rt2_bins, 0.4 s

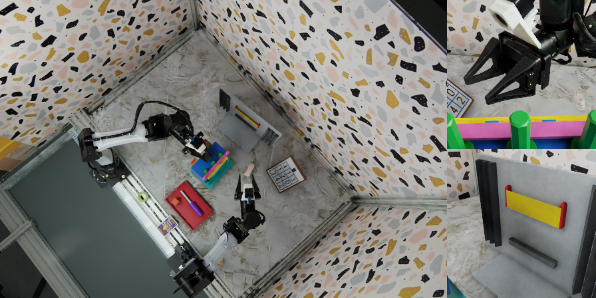R 415 -167 235, 62 78 -9, 78 -62 0, 47. L 344 -13 324, 12 -96 -24, -99 -13 5, 22. Camera 289 -169 1508, 10 12 -99, 76 -65 0

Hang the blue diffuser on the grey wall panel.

0 128 128 128 128 128 128 124 128 128 129 128 128 127 255
